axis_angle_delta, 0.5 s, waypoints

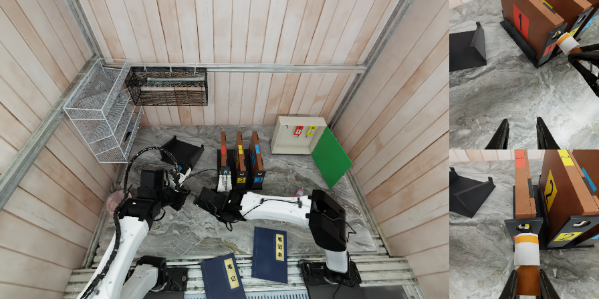R 291 64 136, 79 -5 -61, -6 -100 0, 23. L 261 214 183, 57 -42 -70, -57 -82 2, 29. Camera -106 90 878, 62 -3 -78, -4 -100 1

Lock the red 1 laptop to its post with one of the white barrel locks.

right position: 0.8 0.2 -0.2; rotation: -0.31 0.32 0.89 1.6; gripper: 0.0
left gripper: 2.8
